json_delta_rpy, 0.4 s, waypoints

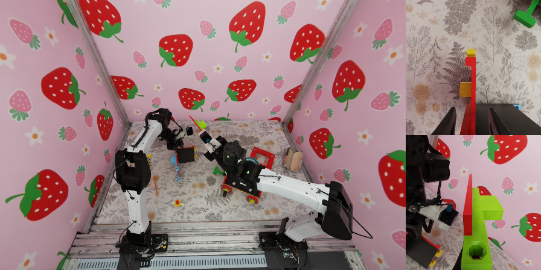R 327 31 337, 89 45 -7, 43 -77 47, 5. L 416 159 159, 9 -48 -87, -99 -17 -1, 36. Camera -132 66 863, 67 -2 -74, -2 -100 1

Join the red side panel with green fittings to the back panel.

{"right": {"position": {"x": 7.9, "y": 3.5, "z": -28.9}, "rotation": {"roll": 8.6, "pitch": 2.6, "yaw": -5.7}, "grip": 0.00}, "left": {"position": {"x": 0.1, "y": 0.0, "z": 0.1}, "rotation": {"roll": 0.2, "pitch": 0.5, "yaw": 0.2}, "grip": 0.36}}
